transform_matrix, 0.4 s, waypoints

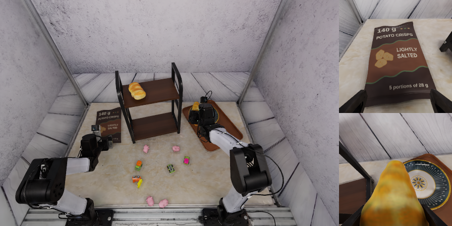R 483 -217 187, 87 8 -49, 0 -99 -14, 70. L 388 333 86, 87 11 -48, 11 -99 -4, 87. Camera -130 -59 886, 66 0 -75, -1 -100 -1
right matrix: 0.497 0.004 0.868 0.483 -0.123 -0.990 0.075 -0.217 0.859 -0.144 -0.492 0.187; gripper: 0.070
left matrix: 0.485 0.107 0.868 0.388 0.021 -0.994 0.111 0.333 0.874 -0.035 -0.484 0.086; gripper: 0.087

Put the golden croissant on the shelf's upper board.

right matrix: 0.366 0.011 0.931 0.358 -0.050 -0.998 0.031 -0.151 0.929 -0.058 -0.365 0.305; gripper: 0.065
left matrix: 0.485 0.107 0.868 0.389 0.021 -0.994 0.111 0.333 0.874 -0.035 -0.484 0.086
